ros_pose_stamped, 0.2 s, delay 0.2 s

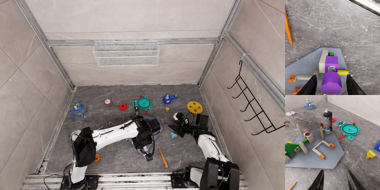R 286 -234 136, 54 73 -41, 81 -59 1, 39. L 176 -44 96, -1 0 -100, -35 94 0, 47. Camera -104 -50 896, 64 0 -77, -2 -100 -1
right_pose: {position: {x: 0.2863, y: -0.2343, z: 0.1364}, orientation: {x: -0.749, y: -0.382, z: -0.484, w: 0.243}}
right_gripper: {position: 0.0389}
left_pose: {position: {x: 0.1759, y: -0.0441, z: 0.0963}, orientation: {x: 0.179, y: -0.984, z: -0.002, w: 0.003}}
left_gripper: {position: 0.0473}

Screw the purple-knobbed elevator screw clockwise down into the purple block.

right_pose: {position: {x: 0.2862, y: -0.2343, z: 0.1364}, orientation: {x: -0.749, y: -0.382, z: -0.484, w: 0.243}}
right_gripper: {position: 0.0400}
left_pose: {position: {x: 0.1775, y: -0.0465, z: 0.0973}, orientation: {x: 0.558, y: -0.830, z: -0.003, w: 0.003}}
left_gripper: {position: 0.0481}
